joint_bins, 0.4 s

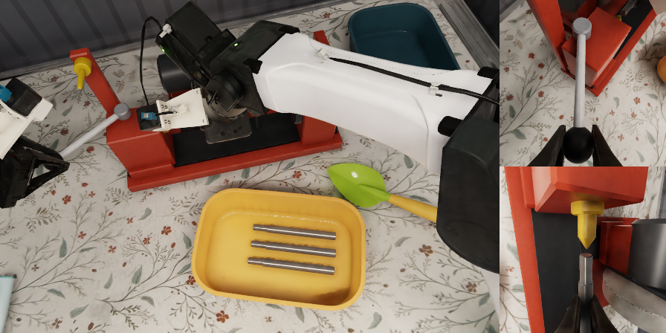R joints 36 124 107 -43 8 -57, 447 0 113, 47 19 -86, 88 -2 48, 12. L joints 5 99 77 -44 33 51, 403 242 148, 37 -52 -77, -81 -59 1, 28. Camera 61 -12 625, 48 -4 -88, -22 -97 -8

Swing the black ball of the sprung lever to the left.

128 128 128 128 128 128 0 112 97 91 161 103 73 58
